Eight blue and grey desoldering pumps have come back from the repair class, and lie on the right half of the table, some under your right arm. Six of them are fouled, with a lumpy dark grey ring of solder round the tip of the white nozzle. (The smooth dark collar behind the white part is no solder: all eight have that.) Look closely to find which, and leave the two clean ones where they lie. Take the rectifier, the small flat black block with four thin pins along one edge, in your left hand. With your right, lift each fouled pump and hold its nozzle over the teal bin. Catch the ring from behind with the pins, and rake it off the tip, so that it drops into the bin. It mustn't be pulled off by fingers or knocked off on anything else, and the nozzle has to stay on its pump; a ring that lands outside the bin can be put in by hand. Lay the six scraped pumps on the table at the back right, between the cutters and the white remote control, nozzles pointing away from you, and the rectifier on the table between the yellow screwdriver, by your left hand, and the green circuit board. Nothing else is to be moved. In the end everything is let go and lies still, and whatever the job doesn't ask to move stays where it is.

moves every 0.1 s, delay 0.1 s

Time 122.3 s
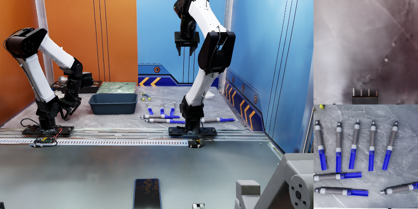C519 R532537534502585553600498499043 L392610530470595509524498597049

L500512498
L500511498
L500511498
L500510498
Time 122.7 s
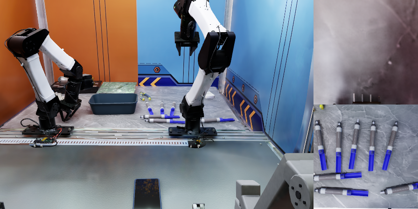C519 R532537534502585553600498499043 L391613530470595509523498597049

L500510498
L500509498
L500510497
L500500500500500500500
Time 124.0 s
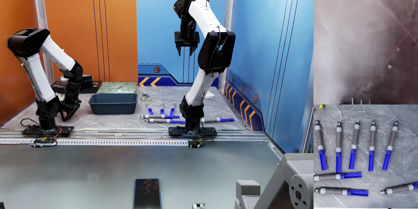C519 R532537534502585553600498499043 L391613530469594510523497597039

L504502498
L504502498
L503505498498501498493
L503505498498500498493
L502505498
L502505498
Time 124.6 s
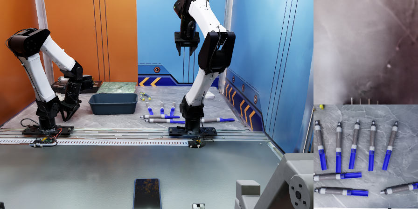C519 R532537534502585553600498499043 L391613530469595510523498597032

L502505498
L502505498
L503503497499500499468
L503502497499500499468
L502502497499500499477
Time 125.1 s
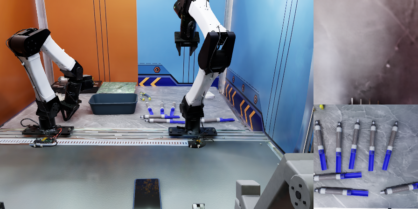C519 R532537534502585553600498499043 L391613530469595509523498597024

L502503497499500499477
L502503497499500499477
L502502497
L502502497
L502502497
L502502497
L500500500500500500490
L500500500
hold
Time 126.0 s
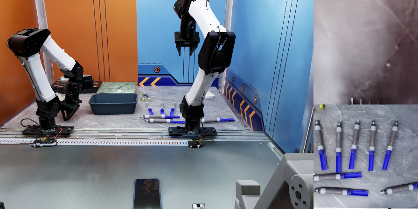C519 R532537534502585553600498499043 L391613530469595509523498597024

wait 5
R504511507 L501489500498501497490
R508523513499502500500 L501478500497501494490
R512533518498503500500 L501464500497502490490
R511534521499502500500 L499454501498503489490
R509532524501501501500 L500452499496504489490
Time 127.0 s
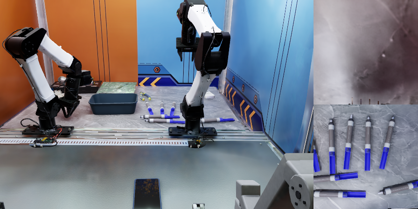C519 R535545536505587549600497494043 L393607531477597508521497598024

R509531526502500501500 L501454496493506489490
R510530526502500501500 L508459498492507487490
R510530526502501501500 L515461501492507484490
R510531527501501500500 L524469506492507483490
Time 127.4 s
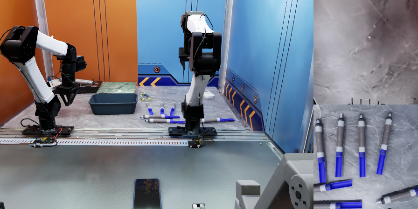C519 R539556543507588547599498490043 L395594534491599506523496597024

R511533527501501500500 L530475510492507482490
R512534527501502500500 L534483513492506482490
R513534526501502501500 L536485516494505481490
R512533526501502501500 L538485519495504481490
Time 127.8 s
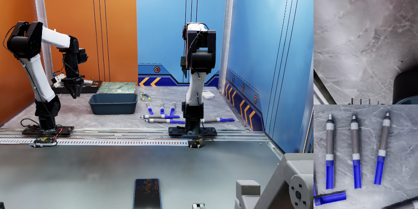C519 R542568549508590543599497487043 L404587538509600497527501596024

R513532526502502501500 L539485520496504480490
R513532526502502500500 L540484521496504480490
R513533525501503500500 L540484522496504480490
R513534525501503500500 L541484523497505480490
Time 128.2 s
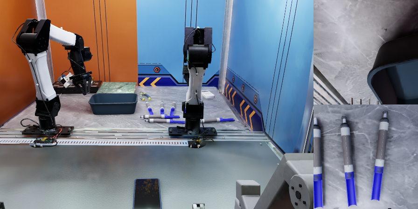C519 R546579556509591541599498483042 L415585544526596489529503596024

R514534525501504500500 L542484522497505480490
R515534524501504500500 L543483522497505480490
R515534525501504500500 L543483523497504479490
R516534524501504500500 L543483523496504479490
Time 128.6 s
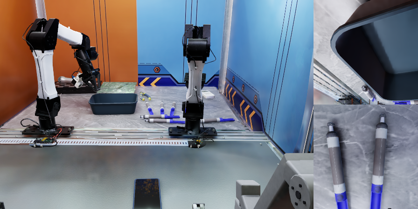C519 R550591563510592538598497480042 L427582551542589482532504595024

R516534524501504500500 L543482522496504479490
R516531522501504500500 L540482521496504480490
R514527520501504500500 L535483517497503482490
R512522516501503500500 L529484514497503484490
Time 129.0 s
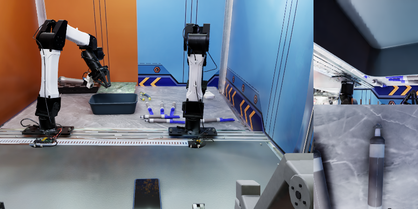C519 R553600569511593536597497476042 L438580557555580476534504594024

R509514511 L520487508499502488490
R507507506 L517488508499502490490
R505502502 L515489506499502491490
R504501500 L515490508499502492490
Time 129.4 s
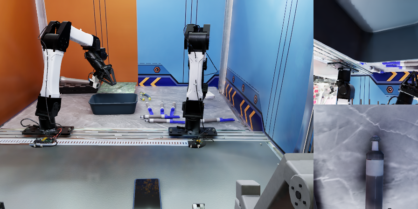C519 R556606574512592536597497474042 L445578561564572473536503593024

R504502498 L513491507499502492490
R502502498 L511491505499502493490
R501503498 L511491505500502493490
R499503498 L511491505500502494490
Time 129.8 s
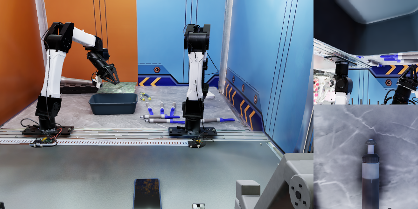C519 R557605574513592537596497473042 L448577563568568471537503593024

R499503498 L510491505500502494490
R499502498 L507492504500501495490
R499502498 L505493502500501496490
R500502498 L503494501500501497490
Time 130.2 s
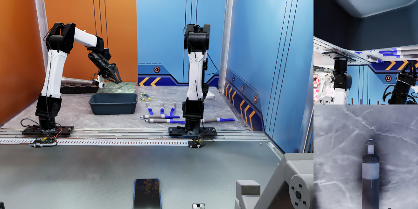C519 R557606574513592537596497473042 L450576564570565470538503593024

R500502498 L502495501501501497490
L502495501
L502495501
L502495502
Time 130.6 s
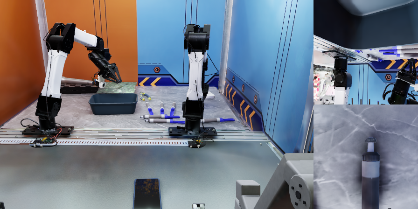C519 R557606573512592536596498473042 L451576564570564470538503593024

L501496502
L501498501
hold
hold
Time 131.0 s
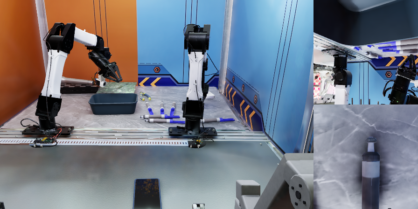C519 R557606573512592536596498474042 L451575565571563470539501592024

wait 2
R503505500
R505510500500501500500
R507513500
R504509501
R503506503
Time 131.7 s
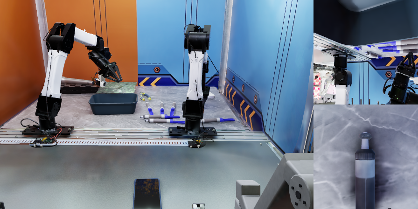C519 R558610572512593535596497472042 L451575565571563470539501592024

R501505504
R501507503
R501509503
R501508503
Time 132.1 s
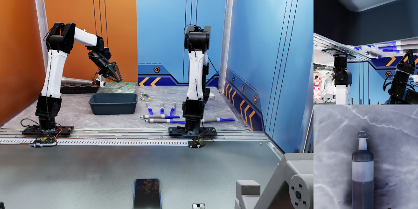C519 R558612572512593535596497473042 L451575565571563470539501592024

R501506503
R501503503
R501500503
R500499503
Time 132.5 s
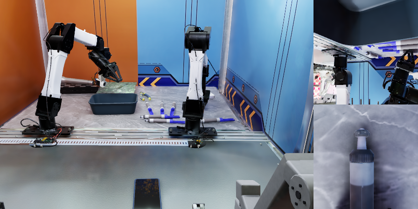C519 R558614572512593535596497473042 L451575565571563470539501592024

R500500502
hold
hold
hold
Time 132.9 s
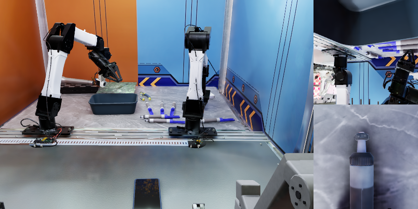C519 R559614573513592536596497473042 L451575565571563470539501592024

hold
hold
hold
R500500500500500501460
R500500500500500501460
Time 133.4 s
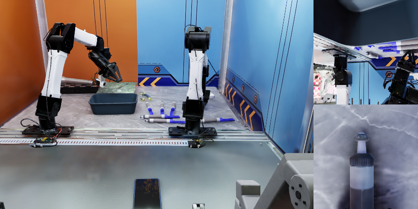C519 R559614573513592536596498473031 L451575565571563470539501592024

R500500500500500500481
R500500500500500500483
R500500500500500500483
R500500500500500500483
R500489500500498500490
R500478500501496500490
R500464500502493500490
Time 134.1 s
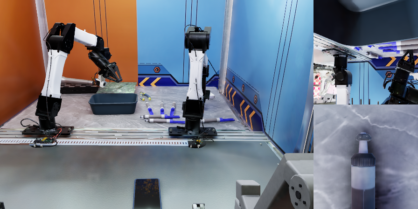C519 R558614573512593536596498473018 L451575565571563470539501592024

R500450502503491499490
R501441506505490499490
R500441504504489499490
R496446499503488499490
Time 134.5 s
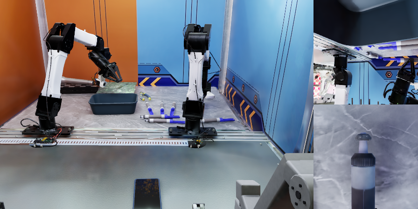C519 R559602574509591539598498481018 L451575565571563470539501592024

R492449495502487500490
R479459493503484500490
R469466492504482500490
R458479490504481500490
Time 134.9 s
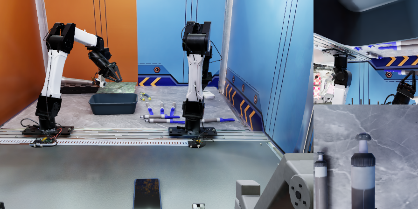C519 R557589574505590543600498492018 L451575565571563470539501592024

R451487491504480501490
R450494489504480501490
R452498488504482501490
R453497490505482501490
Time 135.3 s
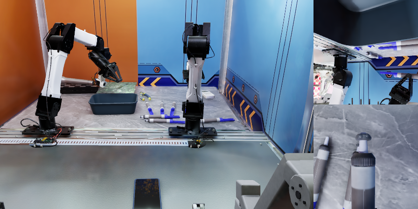C519 R543587571496589545599498512018 L451575565571563470539501592024

R453495493507483502490
R454493495508483502490
R454493496509483503490
R454493497509483503490
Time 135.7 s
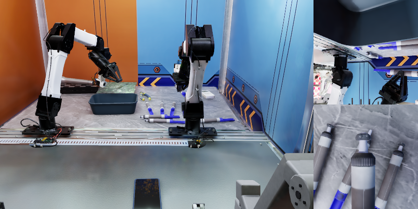C519 R528589567486588545595499531018 L451575565571563470539501592024

R453493497509484503490
R453492497508484504490
R453492497508484504490
R454492497508485505490
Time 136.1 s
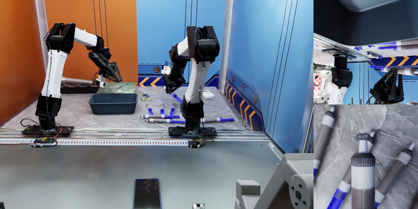C519 R514590564476586545587498549018 L451575565571563470539501592024

R452493496508485505490
R452493496507485506490
R452494497507485506490
R452495497506485507490
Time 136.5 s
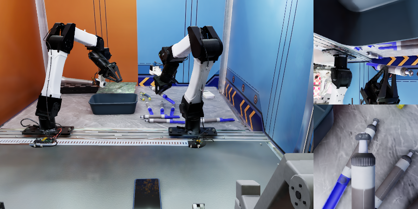C519 R500590561466583544577497564018 L451575565571563470539501592024

R451496496505485507490
R450495495505484507490
R449494495506484507490
R463491499506489506490
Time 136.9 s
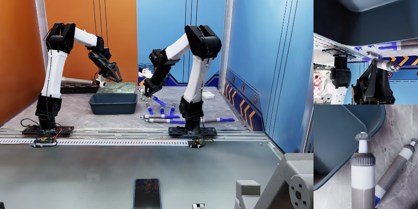C519 R486592558457582538565499576018 L451575565571563470539501592024

R464487502506489507490
R466485505506489507490
R463484504506488507490
R469482505506490507490
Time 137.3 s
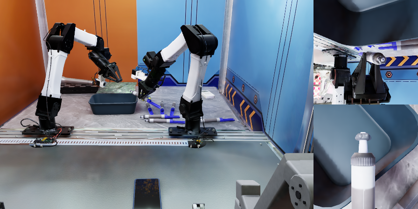C519 R478594557451581534557500582018 L451575565571563470539501592024

R472479507506491507490
R474479509506492507490
R474480509506492507490
R476481508505492506490
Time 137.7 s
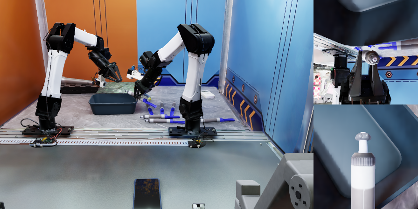C519 R473594557447579531551500586018 L451575565571563470539501592024

R478481507505492506490
R478480507505492506490
R478481506505493506490
R479482506504493505490
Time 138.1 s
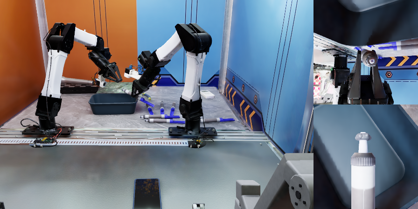C519 R469593559444578529547500588018 L451575565571563470539501592024

R482483505504494505490
R485483504504495505490
R488484502504497505490
R488485502504497504490
